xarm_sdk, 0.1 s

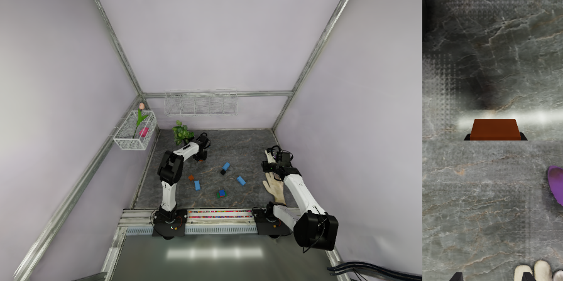R 287 -319 140, 62 6 -78, 9 -100 0, 47. L 393 132 50, 20 -1 -98, -9 -100 0, 31. Camera -117 55 900, 63 0 -78, -1 -100 0
right.set_servo_cartesian([287.4, -318.8, 139.9, -179.8, -38.7, 4.9])
right.set_gripper_position(424)
left.set_servo_cartesian([393.0, 132.4, 50.1, -179.7, -11.6, -5.4])
left.set_gripper_position(278)

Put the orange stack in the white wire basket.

right.set_servo_cartesian([287.2, -318.8, 139.8, -179.8, -38.6, 4.9])
right.set_gripper_position(438)
left.set_servo_cartesian([363.8, 138.8, 63.7, -180.3, -13.6, -20.4])
left.set_gripper_position(156)
